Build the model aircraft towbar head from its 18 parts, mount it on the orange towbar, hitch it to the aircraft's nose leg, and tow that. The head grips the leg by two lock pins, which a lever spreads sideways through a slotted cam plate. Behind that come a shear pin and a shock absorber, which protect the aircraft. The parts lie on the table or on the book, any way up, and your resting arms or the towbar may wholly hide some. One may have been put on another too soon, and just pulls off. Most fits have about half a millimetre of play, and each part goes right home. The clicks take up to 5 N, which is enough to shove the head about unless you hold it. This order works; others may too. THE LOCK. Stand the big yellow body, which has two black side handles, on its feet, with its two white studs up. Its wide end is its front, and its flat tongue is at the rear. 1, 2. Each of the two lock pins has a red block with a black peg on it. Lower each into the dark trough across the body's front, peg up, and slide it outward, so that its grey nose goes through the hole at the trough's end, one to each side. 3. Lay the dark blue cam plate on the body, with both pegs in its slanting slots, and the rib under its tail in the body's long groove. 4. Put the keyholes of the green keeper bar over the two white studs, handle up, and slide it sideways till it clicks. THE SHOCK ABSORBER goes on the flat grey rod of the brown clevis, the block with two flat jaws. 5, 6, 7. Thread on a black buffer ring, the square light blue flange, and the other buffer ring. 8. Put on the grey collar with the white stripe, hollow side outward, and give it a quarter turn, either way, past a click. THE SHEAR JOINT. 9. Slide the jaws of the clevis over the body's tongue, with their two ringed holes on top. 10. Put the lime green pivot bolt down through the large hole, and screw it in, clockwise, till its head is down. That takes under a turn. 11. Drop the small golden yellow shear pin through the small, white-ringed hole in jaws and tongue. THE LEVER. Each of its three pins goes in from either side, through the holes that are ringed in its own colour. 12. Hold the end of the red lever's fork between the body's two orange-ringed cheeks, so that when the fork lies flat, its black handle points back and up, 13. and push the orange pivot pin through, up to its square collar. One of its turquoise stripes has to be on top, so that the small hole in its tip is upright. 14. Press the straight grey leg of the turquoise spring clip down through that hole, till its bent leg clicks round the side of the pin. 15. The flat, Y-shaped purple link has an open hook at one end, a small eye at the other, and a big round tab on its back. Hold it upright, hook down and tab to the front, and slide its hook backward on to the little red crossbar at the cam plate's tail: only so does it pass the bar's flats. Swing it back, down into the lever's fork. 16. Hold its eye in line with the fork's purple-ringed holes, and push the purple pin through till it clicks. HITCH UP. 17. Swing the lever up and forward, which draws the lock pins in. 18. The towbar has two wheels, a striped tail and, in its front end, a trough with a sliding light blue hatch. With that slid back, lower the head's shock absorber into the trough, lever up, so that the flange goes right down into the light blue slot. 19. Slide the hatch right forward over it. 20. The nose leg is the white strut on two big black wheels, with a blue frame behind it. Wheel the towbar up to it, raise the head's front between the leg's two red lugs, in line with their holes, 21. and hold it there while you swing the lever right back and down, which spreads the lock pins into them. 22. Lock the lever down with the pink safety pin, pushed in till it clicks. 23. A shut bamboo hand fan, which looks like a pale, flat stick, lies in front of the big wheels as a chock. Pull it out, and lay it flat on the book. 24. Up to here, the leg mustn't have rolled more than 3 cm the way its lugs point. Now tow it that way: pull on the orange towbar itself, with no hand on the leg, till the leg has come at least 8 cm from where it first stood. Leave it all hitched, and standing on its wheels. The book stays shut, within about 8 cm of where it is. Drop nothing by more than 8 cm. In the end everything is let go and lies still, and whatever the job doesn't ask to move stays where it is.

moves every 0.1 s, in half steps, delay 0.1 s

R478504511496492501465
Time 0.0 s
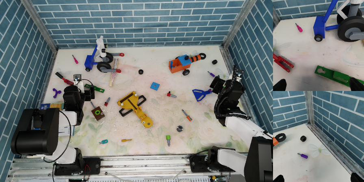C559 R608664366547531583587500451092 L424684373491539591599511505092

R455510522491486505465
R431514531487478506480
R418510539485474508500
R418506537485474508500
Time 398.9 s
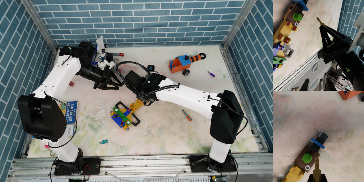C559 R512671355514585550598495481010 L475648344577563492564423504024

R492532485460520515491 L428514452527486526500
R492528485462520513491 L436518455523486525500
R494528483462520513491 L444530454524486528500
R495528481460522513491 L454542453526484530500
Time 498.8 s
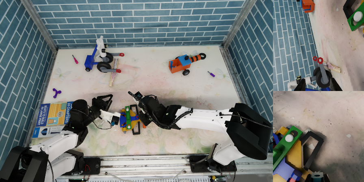C559 R501690336461579548576497565016 L466676348558529576480596478036

R482488501501494506490
R484488502499496506490
R484488502499496506490
R482488501501496506490
R482488501501496506490
R484488502501496506490
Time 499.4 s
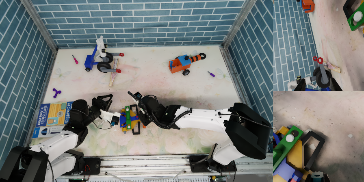C559 R501690336461579548575497566016 L466676348558529576480596478036

R485488504501496506490
R488480510501496506490
R492472517501496506490
R491462523501494506490
R492454529501496506490
R488438527505498507490
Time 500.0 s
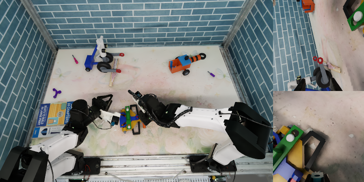C559 R501690337461581544574499567016 L466676348558529576480596478036

R486424526509498509490
R481410524510500512490
R475398521512500514490
R469392520516500516490
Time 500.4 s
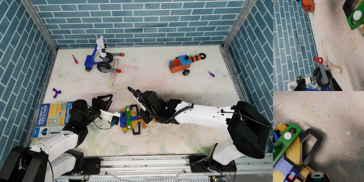C559 R503687337466585541574497567016 L466676348558529576480596478036

R465390517517498521490
R467400520517500523490
R465410521519500525490
R460416525518500527490
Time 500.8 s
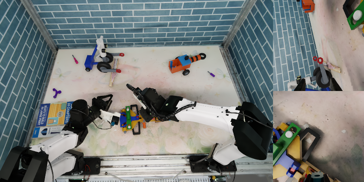C559 R504684337468586540574496567016 L466676348558529576480596478036

R460418525518498527490
R460418525518498527490
R460418525518498527490
R460424523519500525490
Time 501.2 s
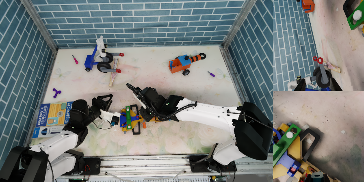C559 R503681337466584542574497567016 L466676348558529576480596478036

R467444520515500520490
R476470513510500514490
R486488510507500507490
R491494507
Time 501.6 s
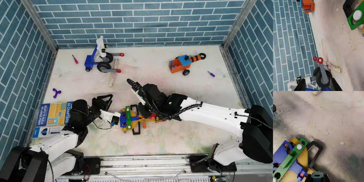C559 R499674339459579546574499567016 L466676348558529576480596478036

R495498505
hold
R502504502
R504506501
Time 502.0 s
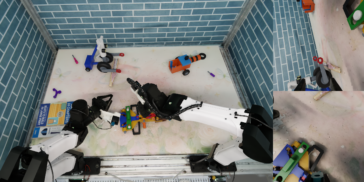C559 R498673340458577547574500567016 L466676348558529576480596478036

R504506501
R504506499
R502506498
R502506498
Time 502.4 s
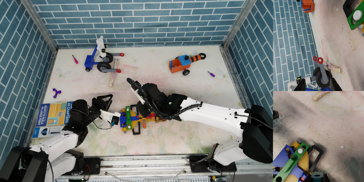C559 R498673340458577548574499567016 L466676348558530576480595478036

R502506498
R502506498
R502506498
R502506498
R502506498
R502506498
R501506492496506499490 L510504501494508501500
R500506486494510499490 L522510505490516501500
R502512474490520499490 L542518506480528499500
R507516467486528496490 L552528503474536498500
R513518463485538494490 L555532498470542496500
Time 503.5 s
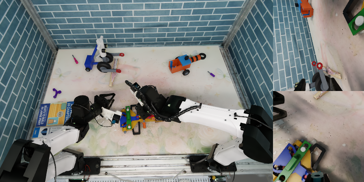C559 R498675335462579547578500563016 L471678350566536566477593473036

R517514462485544494490 L556532492469546494500
R521508465488548496490 L553532485465548489500
R525504465492550497490 L551530483465548487500
R529502468496550497490 L547530480464548483500
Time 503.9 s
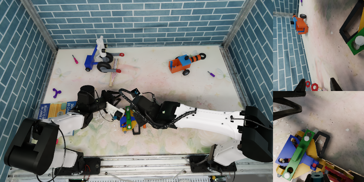C559 R498677328470582548586501551016 L479681352578540548474590466036

R529498468499550496490 L544528476462546481500
R530494470503552496490 L536524475463544479500
R532490470506552499490 L532520472465542479500
R537490469512552500490 L526516473465538477500
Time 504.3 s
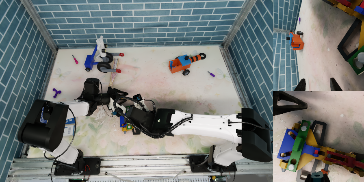C559 R500677320482583553595501531016 L486684353590538522474586456036

R541488469514552500490 L522514473465536475500
R536506473514542500490 L516512474465532475500
R533522478512534500490 L512510475467530475500
R530524490510526499490 L506506475473522480500
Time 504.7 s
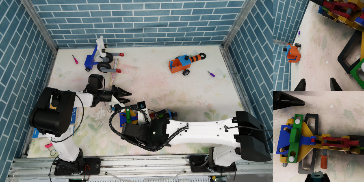C559 R502677315488580559598502517016 L489686353595532507476583450036

R529534498508518497490 L503504476474520480500
R523534505507514495490 L501504478474518480500
R519534507506510497490 L500504484476516483500
R513528508505508497490 L498504484478514485500
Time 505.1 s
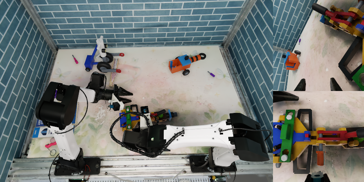C559 R504683313493579560599500512016 L490686353597524496478581446036

R511522508504506499490 L497502481480512487500
R509518509504506499490 L494504483480510487500
R510520512505506497490 L494506483480508487500
R514522512505506497490 L494506483480508487500
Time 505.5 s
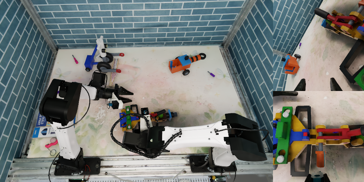C559 R504685314492579561599501512016 L491686352598520492479580444036

R514522512505506497490 L494504485480508487500
R516516512505506497490 L495502489483508490500
R513510510505506495490 L494502487485506492500
R513506510505506495490 L492502485485504494500
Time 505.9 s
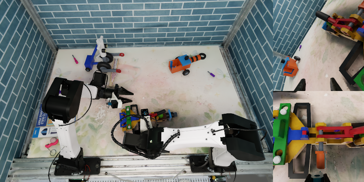C559 R504687314491579561599502512016 L491686353598517489480580443036

R515504510505506495490 L492504483484502496500
R515502510505506495490 L492504485486502496500
R515500510505506497490 L494506487488502496500
R513502508503504496490 L496506487490502499500
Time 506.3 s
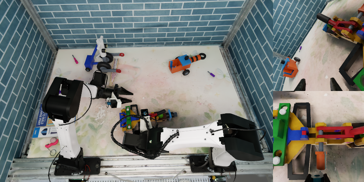C559 R504688314492578561599501511016 L491686352598514488481578440036

R513502506 L497506492494500499500
R512504504 L499502496
R510504503
R508502501
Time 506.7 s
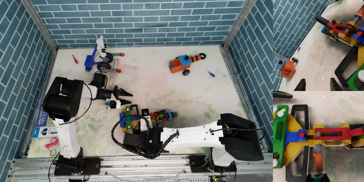C559 R505688315494578562600500510016 L490687350598514487481576438036

R504502501
hold
hold
hold
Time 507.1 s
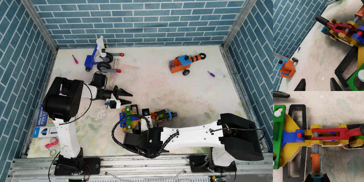C559 R506688315494578562600499510016 L490687351598513487481576438036

hold
R499482492
R499464482502500498490
R500438486
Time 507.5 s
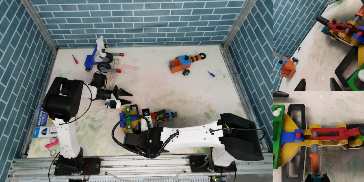C559 R507688315497578562600497509016 L490687351598513487481576438036

R497414494
R508414513492496501490
R520420529482492497490
R528444544469486494490
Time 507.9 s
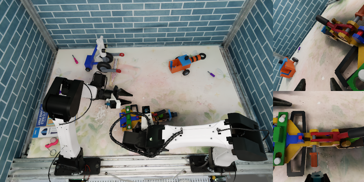C559 R509677318499580560600496507016 L490687351598513487481576438036

R530468549459478490490
R524482542456466496490
R519484537455456504490
R513474536460450515490
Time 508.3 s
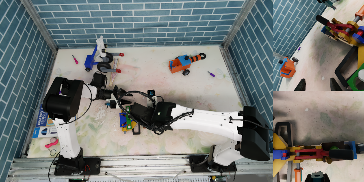C559 R518676329501590543599493513016 L490687351598513487481576438036

R505464537465446521490
R487464520477452523490
R478460515484454526490
R480458513490458527490
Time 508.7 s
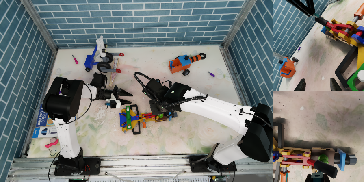C559 R521675334492595530596500527016 L490687351598513487481576438036

R485454522494464527490
R485450522498470528490
R480456513503472525490
R475456509503474523490
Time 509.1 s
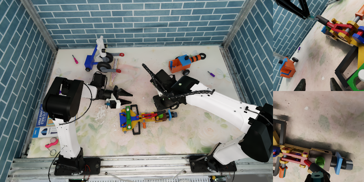C559 R524674338485596524593506536016 L490687351598513487481576438036

R475454509505476523490
R478454513505480525490
R480454513507480525490
R478452513507480525490
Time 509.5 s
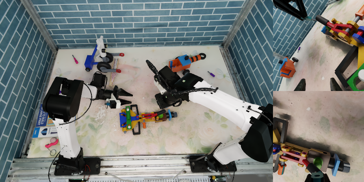C559 R525673340480596521591510541016 L490687351598513487481576438036

R474452511507482523490
R471456508507484521490
R469458504507488519490
R469462502507488519490
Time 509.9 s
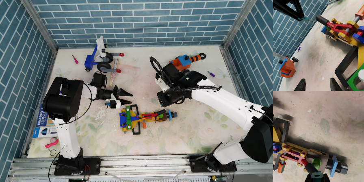C559 R526672341477595521589512544016 L490687351598513487481576438036

R471462502508490517490
R471462504508490517490
R475464505508492515490
R481474505506494513490
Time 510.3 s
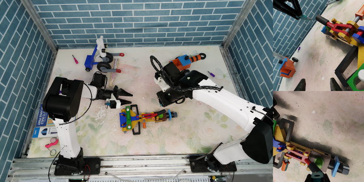C559 R523668341472594522587515546016 L490687351598514487481576438036

R488488502503496506490
R494498501
hold
hold
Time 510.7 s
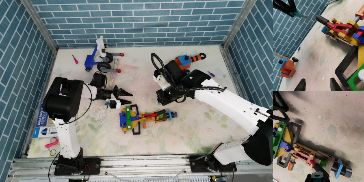C559 R522667341468592522586518548016 L490687351598514487481576438036

hold
hold
hold
R500504500
R500504500
R502504500
R502504502
R502504502
R502504500
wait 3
L504472499
L510446499498502502500
L530420488496502516500
L549410479490504529500
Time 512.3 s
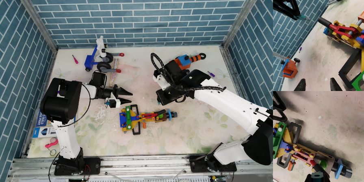C559 R522667341469592522586518548016 L491678350598517488479577439036

L562434462488504541500
L566468451483504550500
L550512442480500558500
L542532443481500562500
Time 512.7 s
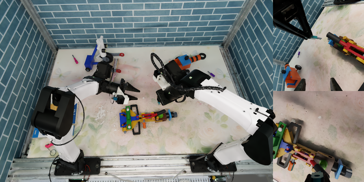C559 R522667341469592522586518548016 L501670344593533483463571440036

L530536444487500561500
L524530445496500560500
L514524443502502559500
L508520445504502559500
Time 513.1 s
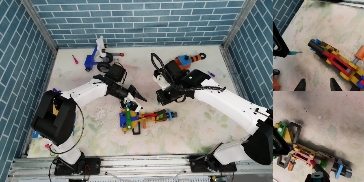C559 R522667341469592522586518548016 L506675332577561478441554440036

L499514447508502558500
L491512448510504556500
L481508449513504554500
L476504452517506553500
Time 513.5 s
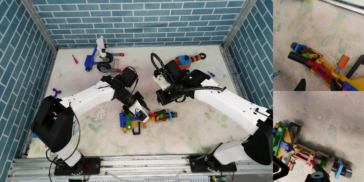C559 R522667341469592522586518548016 L506676322557580479425539446036

L470498453519506551500
L466494455521508551500
L459490460525508550500
L455488463527510550500
